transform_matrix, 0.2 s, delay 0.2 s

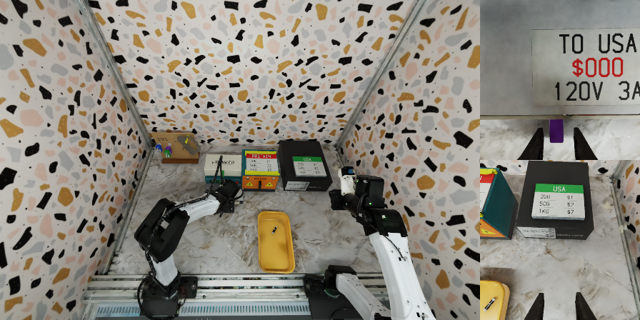R 269 -314 252, 71 0 -70, 0 -100 1, 30. L 328 116 30, 41 0 -91, -2 -100 -1, 29. Camera -100 59 905, 63 -2 -78, -1 -100 2
right matrix: 0.703 0.000 0.711 0.269 0.005 -1.000 -0.005 -0.314 0.711 0.007 -0.703 0.252; gripper: 0.030
left matrix: 0.912 -0.023 0.410 0.328 -0.023 -1.000 -0.005 0.116 0.410 -0.005 -0.912 0.030; gripper: 0.029

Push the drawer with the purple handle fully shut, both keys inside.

right matrix: 0.703 0.001 0.712 0.269 0.006 -1.000 -0.005 -0.314 0.712 0.007 -0.703 0.252
left matrix: 0.902 -0.023 0.431 0.336 -0.018 -1.000 -0.016 0.114 0.431 0.006 -0.902 0.023; gripper: 0.022
